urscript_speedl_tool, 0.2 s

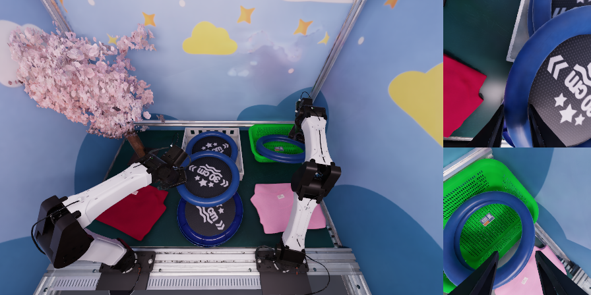R 403 582 518, 42 88 23, 72 -16 -67, 60. L -185 661 339, 5 95 30, 95 -14 29, 38. Camera 795, 1 77 63, 100 -1 0

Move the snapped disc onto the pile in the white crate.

speedl(in_tool([-0.002, 0.001, 0.004, 0.00, 0.00, 0.00]), a=5) # right
rq_move(84) # right
speedl(in_tool([0.187, 0.120, 0.098, 0.19, 0.13, -0.53]), a=5) # left
rq_move(205) # left
